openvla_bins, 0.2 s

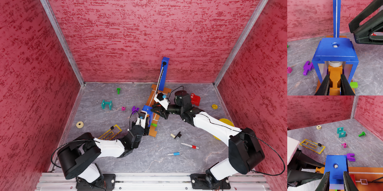R 58 75 818, -87 1 49, 34 -72 60, 21. L 9 139 851, 34 -56 76, 94 27 -22, 16. Camera 893, 1 -64 -77

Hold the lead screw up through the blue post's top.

128 128 128 128 128 128 57 129 127 132 135 130 126 37
